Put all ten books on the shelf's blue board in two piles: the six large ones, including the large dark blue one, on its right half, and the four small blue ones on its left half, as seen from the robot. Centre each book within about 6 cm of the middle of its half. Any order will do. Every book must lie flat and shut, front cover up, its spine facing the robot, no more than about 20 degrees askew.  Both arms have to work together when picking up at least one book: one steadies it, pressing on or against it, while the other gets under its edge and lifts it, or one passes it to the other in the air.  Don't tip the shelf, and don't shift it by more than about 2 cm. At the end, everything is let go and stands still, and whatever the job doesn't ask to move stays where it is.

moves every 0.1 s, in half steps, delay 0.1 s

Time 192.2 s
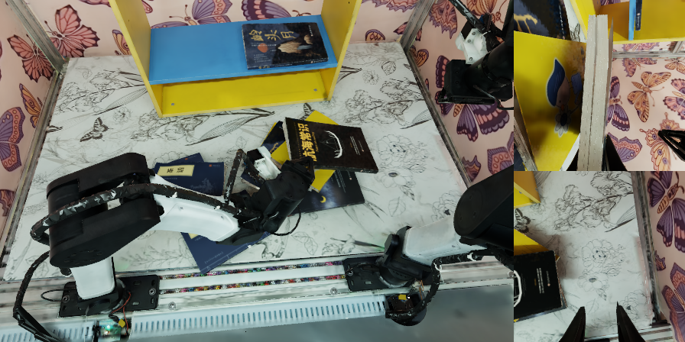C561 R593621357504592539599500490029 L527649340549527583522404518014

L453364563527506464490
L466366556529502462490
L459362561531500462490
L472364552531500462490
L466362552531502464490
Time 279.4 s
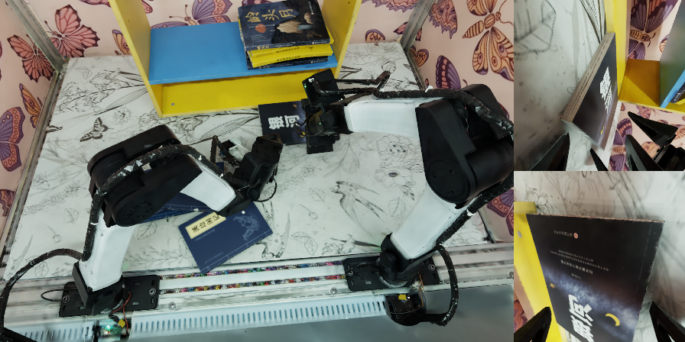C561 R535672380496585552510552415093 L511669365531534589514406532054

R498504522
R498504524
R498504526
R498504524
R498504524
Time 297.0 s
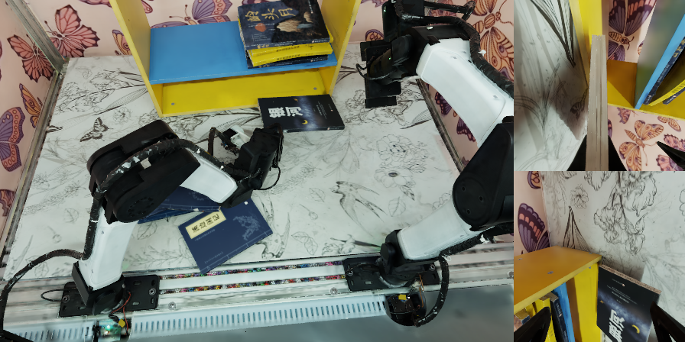C561 R564635386503584555509554417094 L512660372532523592503403524014

R480586412449488508500
R474588414449490508500
R474586414449490508500
R474586414451490508500
R472586416451490508500
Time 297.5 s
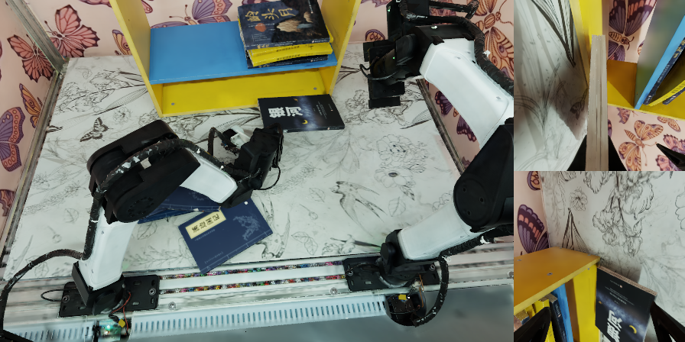C561 R565636384502585553510553416094 L512660372532523592502403524014

R478580420453492507500
R485562433462494505500
R488546447468496502500
R493536459474498500500
R498526470482500499500
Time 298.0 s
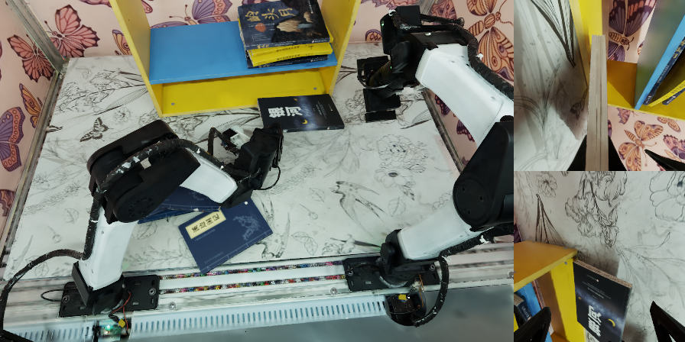C561 R562644377497592540512540409094 L512660372531523592502403524014

R504514478488502499500
R503504486494502500500
R502500494
hold
R502496502
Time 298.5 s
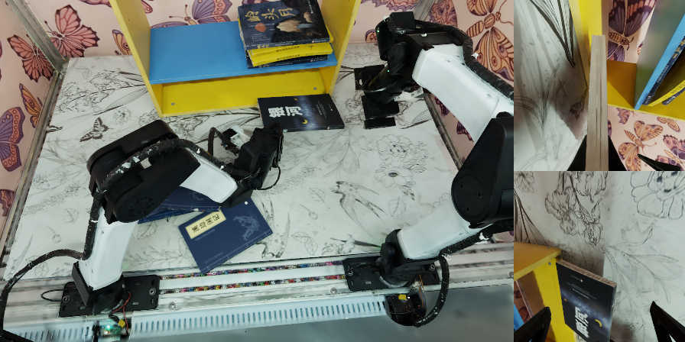C561 R562646374498594535512535407094 L512660372531523592502403524014

R502496504
R502496504
R502496504
R502496504
R502496502
R502496504
R502496502
R502496504
R517468489 L504480470508502503490
R534440476 L506458442518504507490
R547414465 L501426434521504508490
R551396458 L493402439524504506490
R548400449500494500500 L474376472520500499490
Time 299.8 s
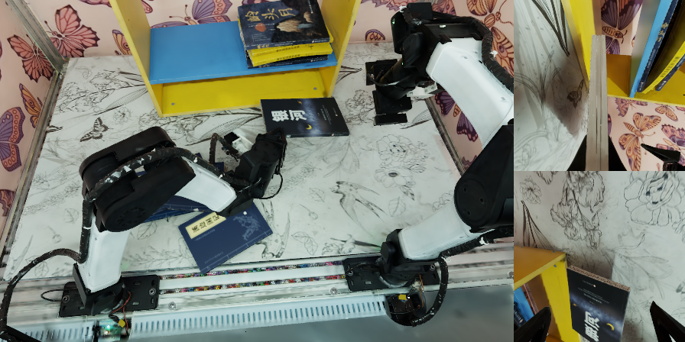C561 R568639372499593536509536407094 L515654364534519592506402518014

R546408443496492500500 L460368493516496499490
R528444454494492500500 L456390503510496503490
R509474465494490500500 L458422505503496508490
R494494475494490500500 L467454506499498514490
R493498485496492502500 L482484505495500516490
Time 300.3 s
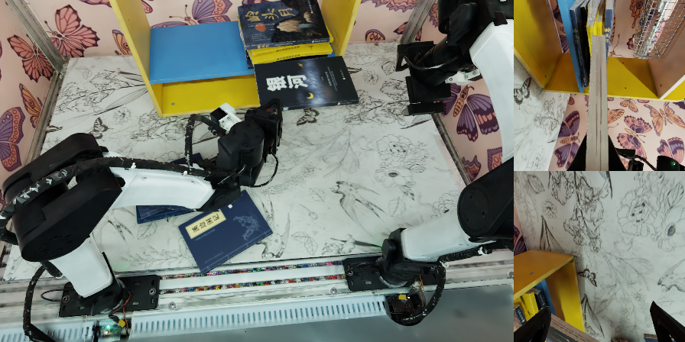C561 R576625366500593537509537407094 L509625362533505594498400506014

R495494492498494500500 L488484505497502514490
R494494494 L492478505497504510490
R496492496 L492472503499504508490
R496492500 L494468504500504504490
R498492500 L498472502502504504490
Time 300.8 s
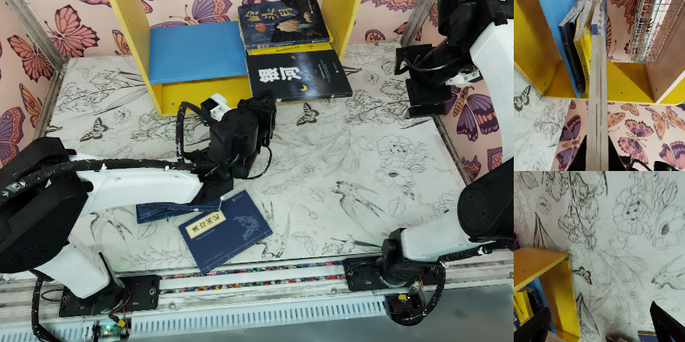C561 R575625365499594534511534407094 L505619363531507595502400507014

R498496500 L500480502500506504490
L500486502500506506490
L500486502500506506490
L500482502502506504490
L500480502
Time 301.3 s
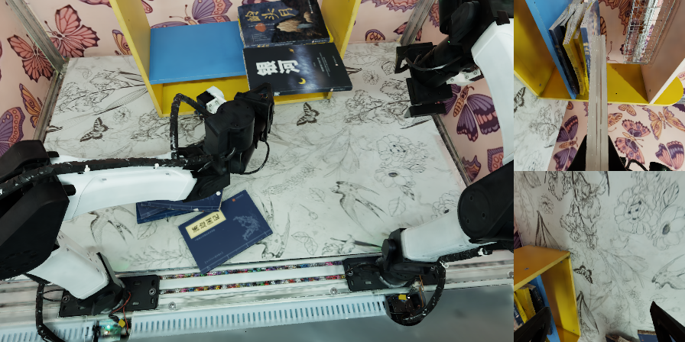C561 R575625365499594535512535407094 L504616363531507595503400507014

L502484502
L504490502
L506494502
L506496500
L504496500
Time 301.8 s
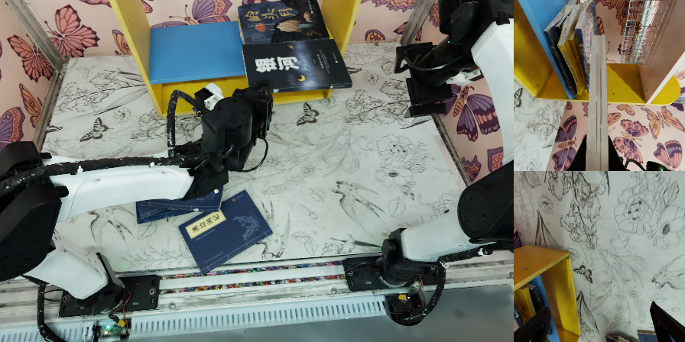C561 R575625365499594535512535407094 L504614363531507595503400506014

L504496502
L504496502
L504494500
L502496498
hold
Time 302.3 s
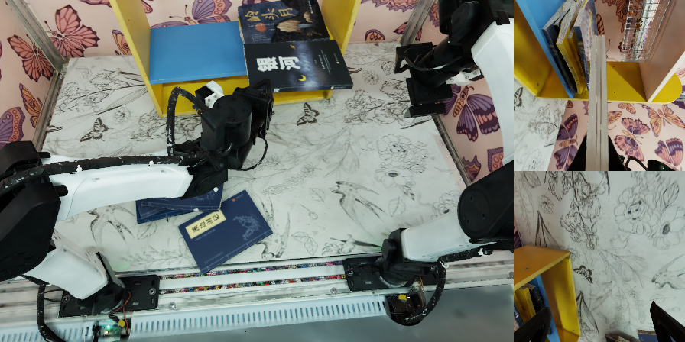C561 R575625365499594535512535407094 L505614363533507594504400506014

hold
hold
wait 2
L496502530498498500490
L492504560
L491504572498496500490
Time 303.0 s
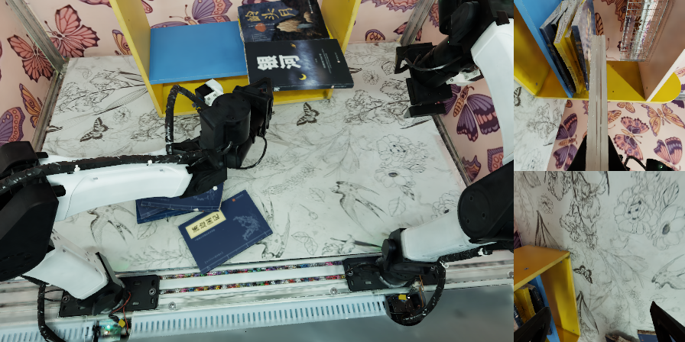C561 R575625365499594535512535407094 L504612365533506594504400505014

L496518580
L502532578494500506490
L507536571492502505490
L506532575494502506490
L508528579494504504490
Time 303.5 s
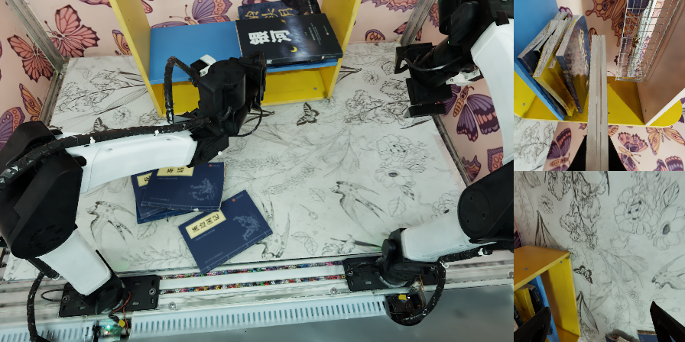C561 R575625365499594535512535407094 L500611382529506596503400506014

L510526575494504504490
L512528577494504504490
L514530581494504504490
L516530577496504504490
L514536581494504504490
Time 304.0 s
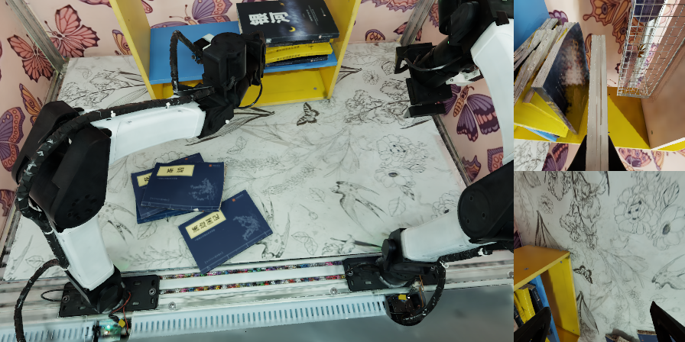C561 R575625365499594535512535407094 L501610397529506596502400506014

L512538581494504506490
L513536571494504504490
L510550557492504505490
L509562543490504505490
L510566533488504505490
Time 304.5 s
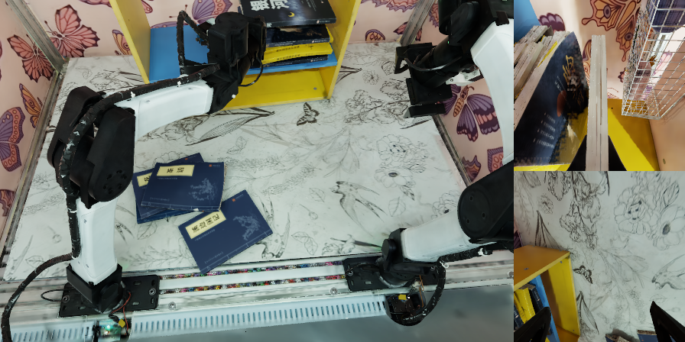C561 R575625365499594535512535407094 L501613411529508595503400507014

L508558523488502505514
L507546515490502505513
L505526508486502505527
L504528504475502508516
L500536500467500512514
